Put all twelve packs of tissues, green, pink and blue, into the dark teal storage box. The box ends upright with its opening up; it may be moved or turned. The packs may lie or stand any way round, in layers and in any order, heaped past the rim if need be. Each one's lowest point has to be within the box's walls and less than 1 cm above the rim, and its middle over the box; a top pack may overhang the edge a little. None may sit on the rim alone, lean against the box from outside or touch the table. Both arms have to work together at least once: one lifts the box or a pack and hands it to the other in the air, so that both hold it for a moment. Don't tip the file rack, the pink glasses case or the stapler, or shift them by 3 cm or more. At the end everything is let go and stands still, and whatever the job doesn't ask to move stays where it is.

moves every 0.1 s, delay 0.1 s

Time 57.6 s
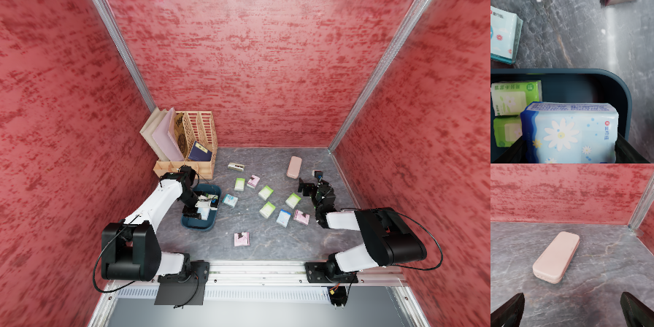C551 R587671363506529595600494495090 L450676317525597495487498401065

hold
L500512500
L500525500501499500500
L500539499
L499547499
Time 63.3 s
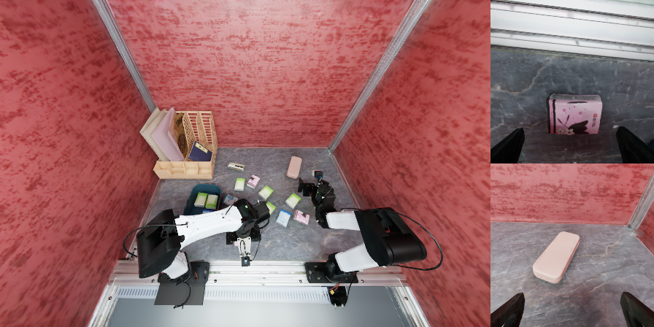C551 R587671363506529595600494495090 L497685291500600491400499491088

L500498501
hold
L498500499
L498500499
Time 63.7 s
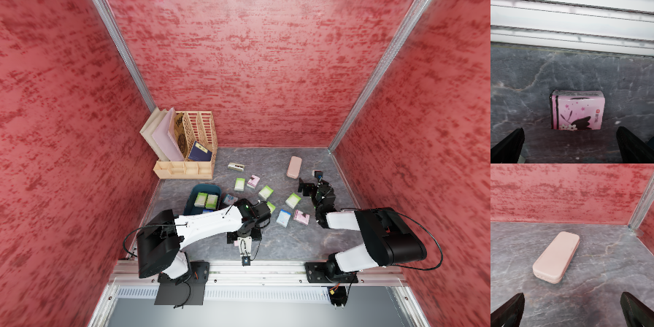C551 R587671363506529595600494495090 L497684291500600493400500492088

L498500499
hold
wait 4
R492503490497495499500 L497512499
R484506480494490497500 L494523498
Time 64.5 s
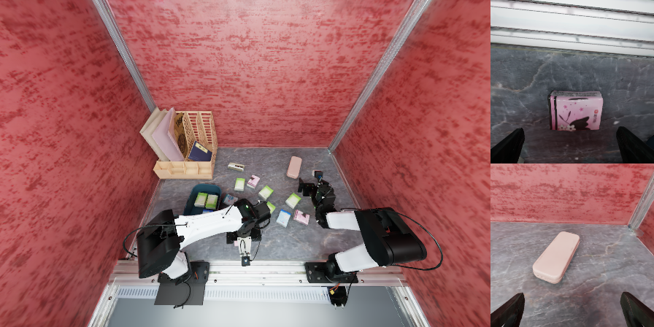C551 R587671363506529595600494495090 L497684291500600492400499492088

R479509472490484495500 L494532497
R475511470487480494500 L497535498
R473516469484477493500 L503530501
R472523467481475492500 L505527502
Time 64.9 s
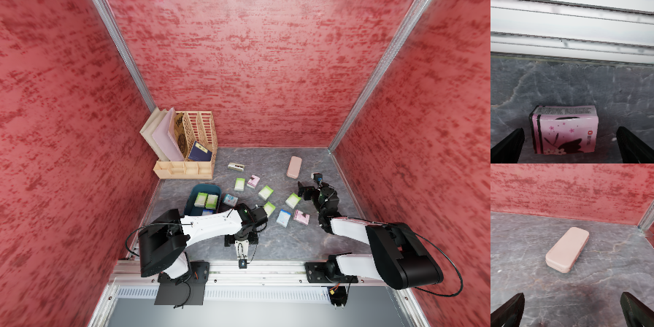C551 R583669357496533594599491508090 L494692290497600491400497492088

R472528464479475492500 L506518502501500497495
R472529462479474492500 L505512502501500498495
R473527462479474492500 L503507502500500498494
R473522463480474492500 L501505501500500499494
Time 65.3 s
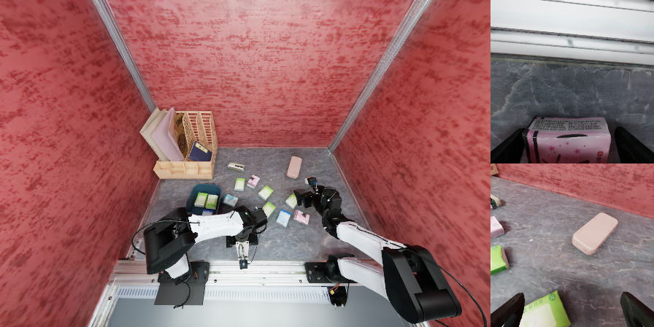C551 R575673348478548585594487532090 L495697290499600492400498492084

R473518465481474492500 L500505500500500500494
R473516464482474493500 L500505499500500500494
R472516462482474493500 L499504499500499500494
R472516460482473493500 L498503499500499500494
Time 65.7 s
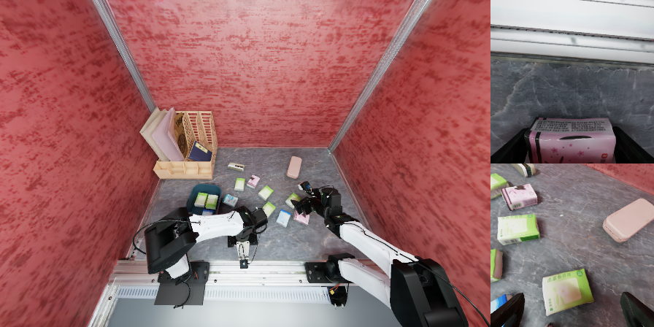C551 R568677340465563569583487554090 L495698290500600492400499492075

R472514460482473494500 L499501500500499500494
R474512460483474494500 L500500500500499500494
R474513459482474494500 L500485500500500500494
R475514458482474494500 L500470500500500500494
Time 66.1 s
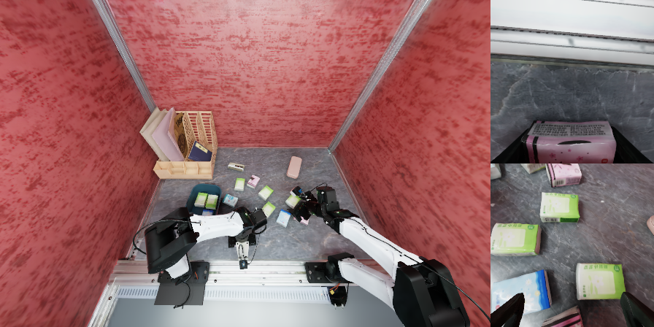C551 R560680331455574550567491574090 L495698290499600492400499492067

R478513462484479495500 L496457503500494500494
R481510465487484497500 L493447506500488499494
R487507472491490498500 L489455504500487499494
R492504481493494499500 L480463506499482501495
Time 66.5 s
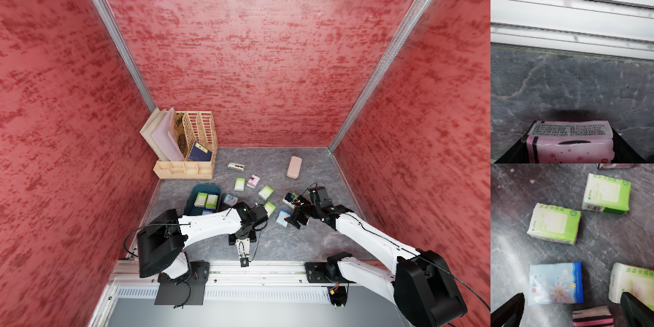C551 R554684323451582531551498586090 L495688292501600493401501488063

R496501488495496500500 L474468507498478502495
R498500492497498500500 L469470512498474501507
R498500493497498501500 L468470515499473500500
R498499494497498501500 L466475515499473500500
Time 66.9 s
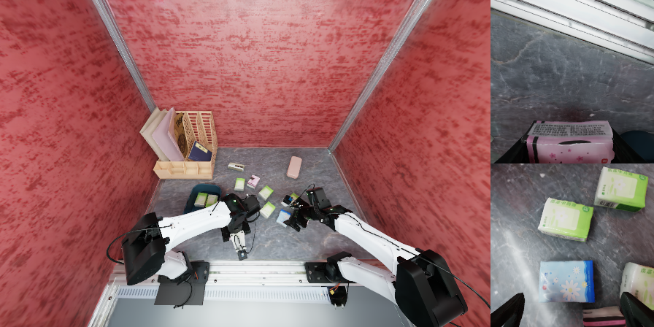C551 R553684320451583528549500587090 L487680295501600493406499467063

R498499494498498501500 L466480514499473500500
R498499495498498501500 L466486515499474499500
R498498496 L465489515500474499500
R498498498 L464494513499474499500
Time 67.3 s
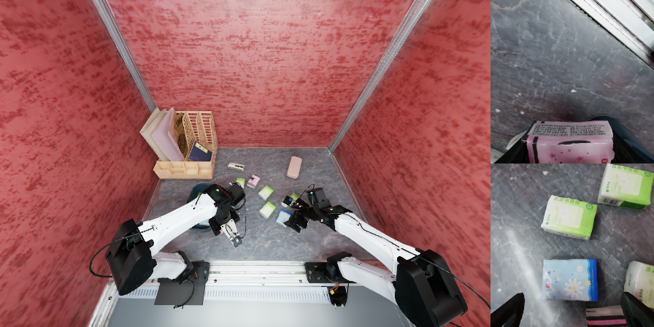C551 R553685319451583526549501587090 L476675301504600494419499441063

R498498499 L464496512499474500500
R498498500 L464497513499475499500
L465497514499475499500
L465498514500475499500
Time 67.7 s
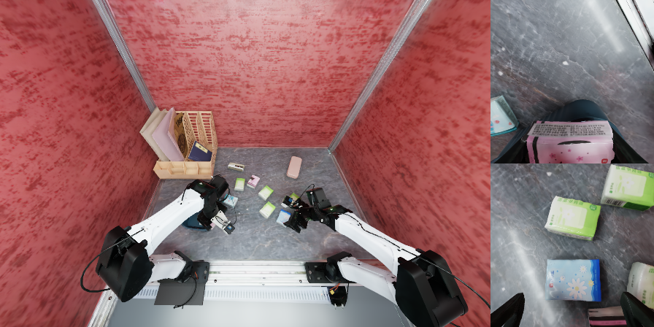C551 R552684319450583525548502588090 L464675307505600495439499421063

L467498514500475499500
L467498515500475499500
L470497516501477498500
L480497512501483498500
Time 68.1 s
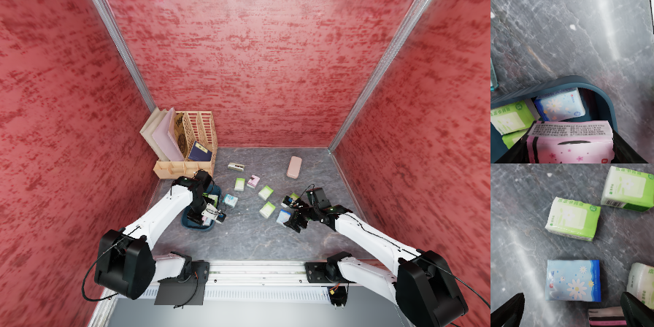C551 R552684319450583525548502588090 L452676311505600496463498407063

L484497512501487498500
L487497513502489498500
L486496514502488498500
L488494515503490499500
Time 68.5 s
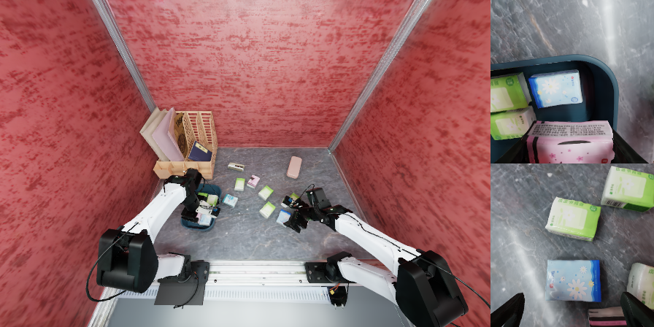C551 R552684319450583525548502588090 L446677313506600495477496403063

L494493513503493499500
L495493512503495499500
L494494511503496499500
L493494511503496499500
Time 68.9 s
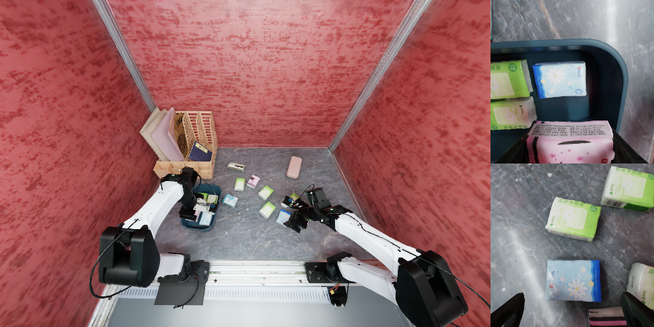C551 R552684319450583525548502588090 L443677315506600495484496401063

L493494511503496499500
L493494512503497499500
L495494511503498499500
L497494509503499499500
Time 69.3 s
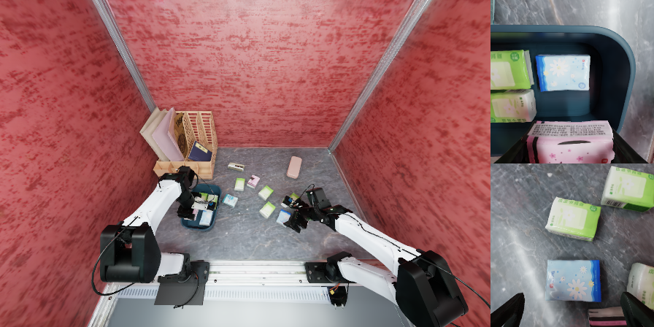C551 R552684319450583525548502588090 L441677316506600495488496401063

L499494508504500499500
L500493507504500499500
L500493507503500499500
L500493506503500499500
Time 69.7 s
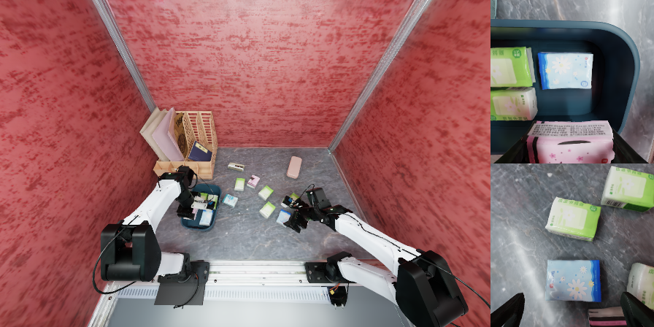C551 R552684319450583525548502588090 L440677317506600496489497401063

L500494505503500499500
L501496503
L501498501
L501498501
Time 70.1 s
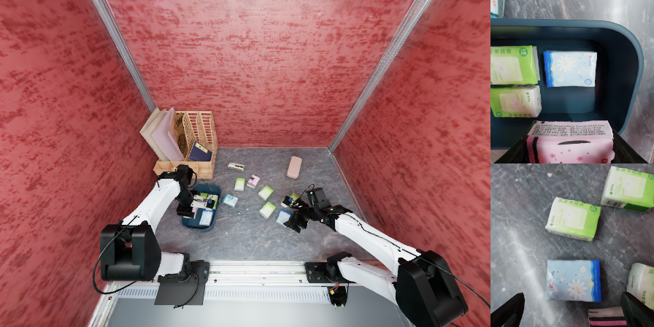C551 R552684319450583525548502588090 L440676318507600497489498401063

L500498501
hold
hold
hold
hold
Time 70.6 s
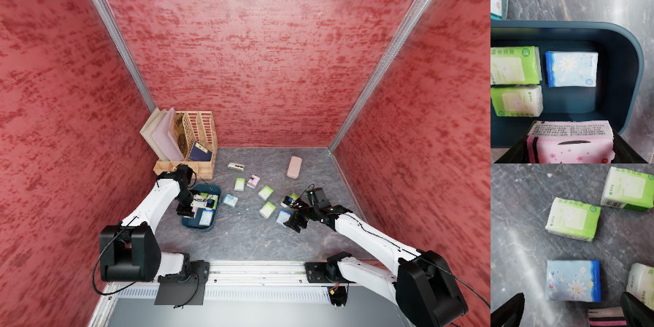C551 R552684319450583525548502588090 L440676318507600498489499401063

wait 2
L500513500
L500527501500501500500
L500540500
L500548498
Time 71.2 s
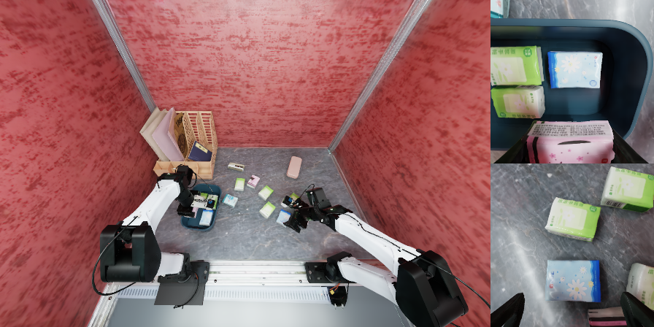C551 R552684319450583525548502588090 L440679319507600500489501401063

L500547500
L500543502
L500533503
L500526502
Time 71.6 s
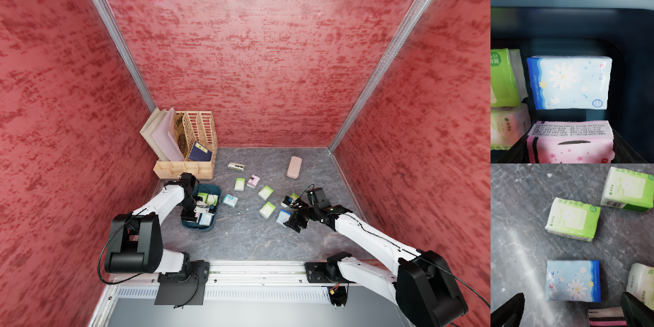C551 R552684319450583525548502588090 L440691318507600498488499401063

L500519500
L500515497
L500512495497500500515
L500511493496500500515
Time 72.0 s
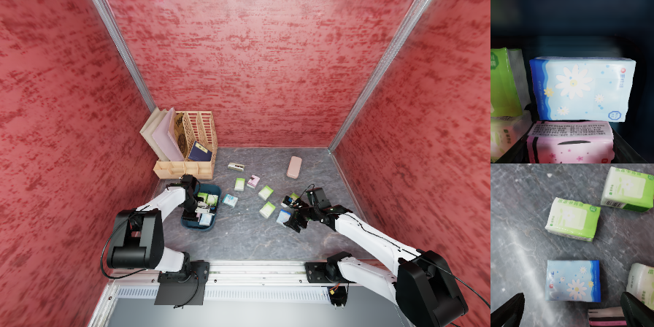C551 R552684319450583525548502588090 L440694320507600502488503401065

L500510491496500500509
L500510491496500500500
L500510491496500500500
L500508492496500500500
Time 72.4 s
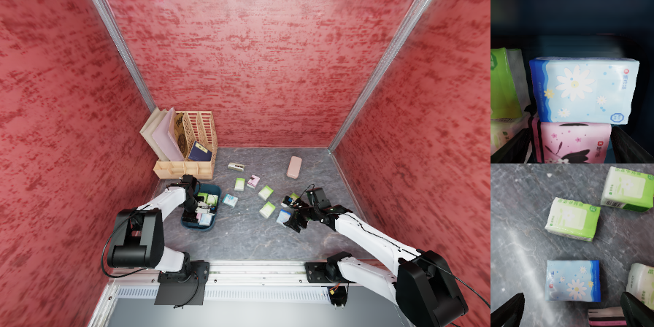C551 R552684319450583525548502588090 L440695320507600501488502401077

L500492495
L500475497
L499457502
L497442508
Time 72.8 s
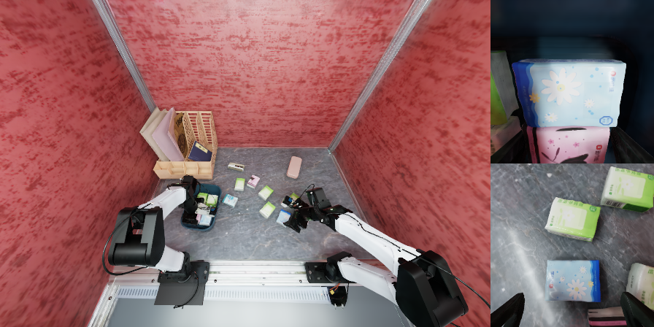C551 R552684319450583525548502588090 L440694318507600497488498401077

L494443514501500498512
L491452514498500496512
L490466516495501493507
L491477517494502491500
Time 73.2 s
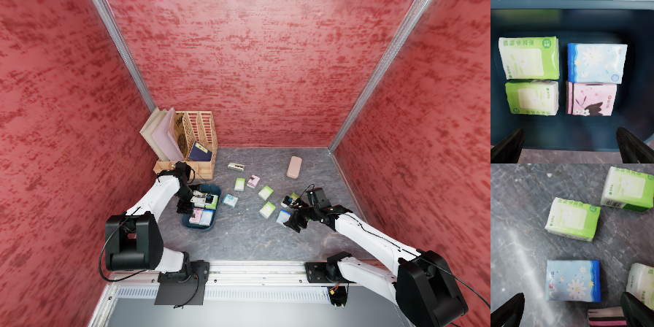C551 R552684319450583525548502588090 L438677327509600503489504401088

L495487511494502492500
L497489509496502493500
L499489509497502493500
L498489512498502493500
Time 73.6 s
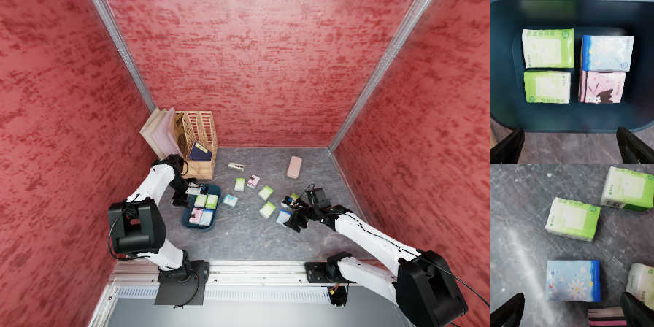C551 R552684319450583525548502588090 L434674332516599498489500401088

L498490511498502494500
L500492506498502496500
L501492504499501496500
L501493503499501497500
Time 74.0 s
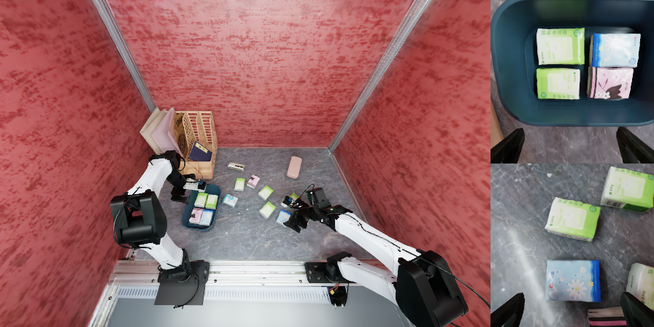C551 R552684319450583525548502588090 L433673337521598497489500401088

L499493505499500497500
L499493507499501497500
L499493507499501497500
L500493504
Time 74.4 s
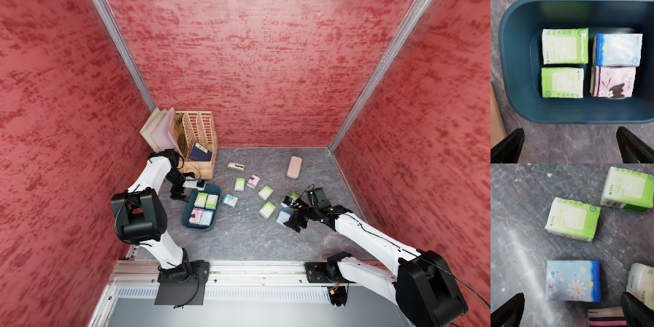C551 R552684319450583525548502588090 L432672339523597497488500401088

L501494501
L502495499
L502496499
L501496499
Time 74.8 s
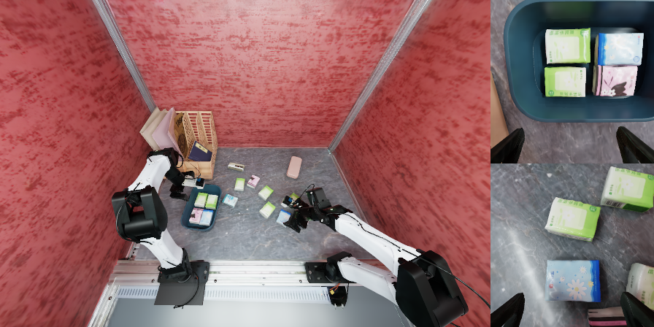C551 R552684319450583525548502588090 L432671339524597497488500401088

L501496499
L501496499
L501498499
hold
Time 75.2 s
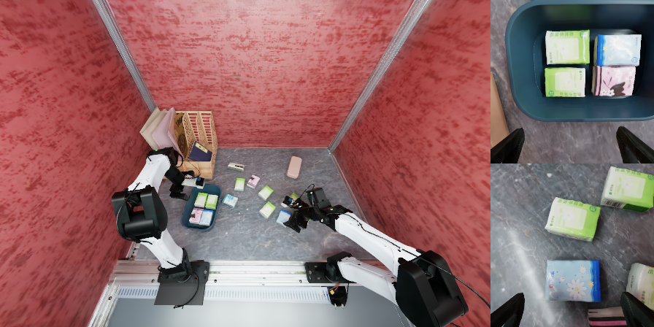C551 R552684319450583525548502588090 L432670339525597497488500401088

hold
hold
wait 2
R495500503500501500500 L493500499500492500500
R489499507500503500500 L485500498500485500500
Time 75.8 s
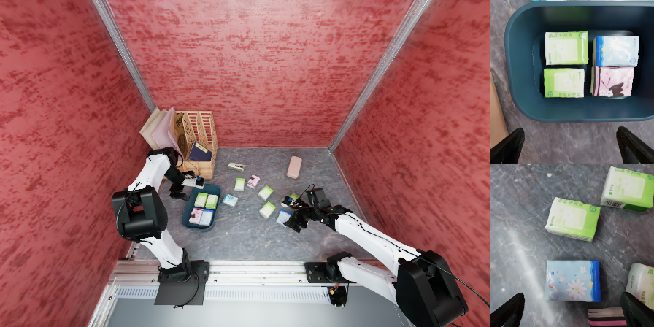C551 R552684319450583525548502588090 L432670339525597496488499401088

R488509508 L481500497500479500500
R489518510 L481500496500475501500
R492527510 L483499496501474501500
R493533507 L484496497503473501500
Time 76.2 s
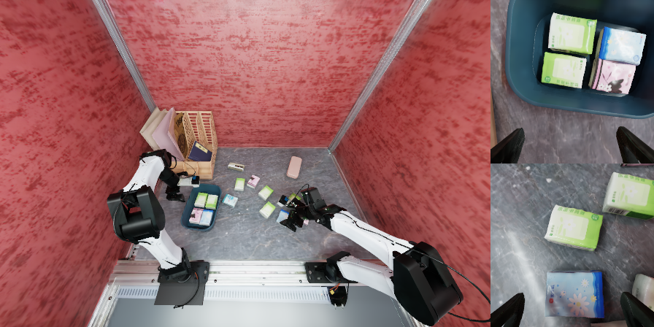C551 R548687320450583526548502588090 L427671338526597498507496400088

R494531506 L483495498503473501500
R494524507 L483496498503472501500
R496514507502501501495 L483497499503472501500
R498508505502501501495 L483497499503472501500
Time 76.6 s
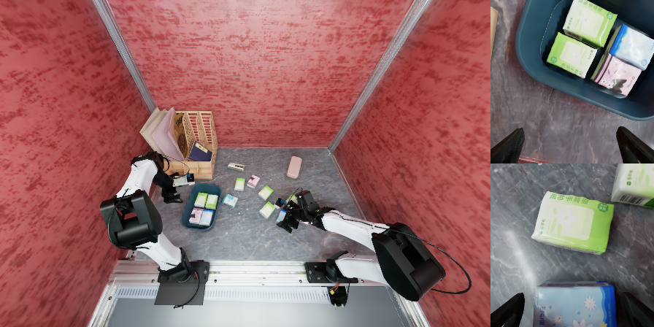C551 R546695322451584525549503587089 L422671336525597505532496405088

R500506502501500500494 L482496499503472502500
R501506499500500499494 L482496500503472502500
R502508496499500499494 L482497499503472502500
R502508496498500499494 L481497499503472502500
